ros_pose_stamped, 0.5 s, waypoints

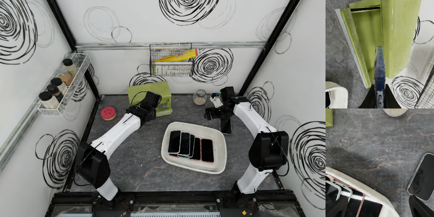R 419 -245 158, 39 19 -90, 19 -97 -12, 93. L 421 125 238, 75 0 -66, 66 7 75, 11. Camera -126 64 887, 64 -1 -77, -2 -100 0
right_pose: {position: {x: 0.4187, y: -0.2454, z: 0.1581}, orientation: {x: -0.972, y: -0.080, z: -0.205, w: 0.079}}
right_gripper: {position: 0.0930}
left_pose: {position: {x: 0.4212, y: 0.1252, z: 0.2376}, orientation: {x: 0.622, y: 0.665, z: 0.282, w: 0.303}}
left_gripper: {position: 0.0105}

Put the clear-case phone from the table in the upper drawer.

right_pose: {position: {x: 0.4276, y: -0.3155, z: 0.1481}, orientation: {x: -0.971, y: 0.029, z: -0.237, w: 0.014}}
right_gripper: {position: 0.0940}
left_pose: {position: {x: 0.4476, y: 0.1508, z: 0.2056}, orientation: {x: 0.604, y: 0.704, z: 0.301, w: 0.222}}
left_gripper: {position: 0.0000}
